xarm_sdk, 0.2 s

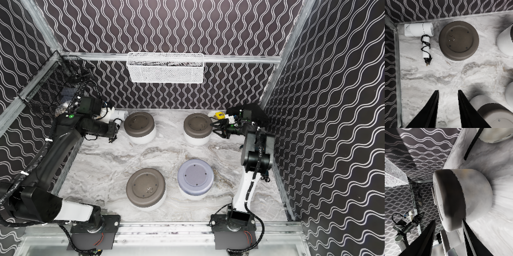R 458 -244 122, 38 84 -39, -17 -35 -92, 47. L 340 250 243, 51 -8 -86, -13 -99 1, 34. Camera -153 -94 885, 62 -3 -78, -1 -100 3
right.set_servo_cartesian([458.3, -244.2, 122.0, -112.8, 0.9, -24.4])
right.set_gripper_position(428)
left.set_servo_cartesian([340.5, 250.3, 242.6, 179.4, -30.9, -7.4])
left.set_gripper_position(307)

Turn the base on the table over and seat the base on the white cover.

right.set_servo_cartesian([453.2, -254.2, 116.3, -114.5, -0.3, -23.9])
right.set_gripper_position(417)
left.set_gripper_position(313)
